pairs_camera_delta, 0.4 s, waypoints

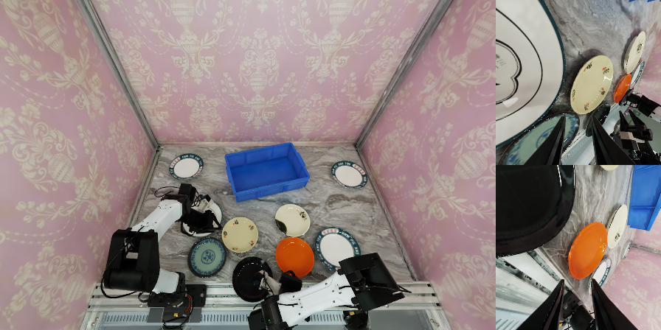R 145 396 741, 25 -4 97, 25 -96 -10, 39. L -129 254 853, 61 51 61, 79 -38 -48, 36. Camera 893, 0 -63 -78

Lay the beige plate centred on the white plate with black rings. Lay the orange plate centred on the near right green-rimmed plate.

R: position x=+6 y=+15 z=+47 rotation rx=+1.1 ry=-1.1 rz=+0.8 grip=-2 | L: position x=+18 y=+25 z=+37 rotation rx=+0.8 ry=-0.6 rz=-1.0 grip=-12
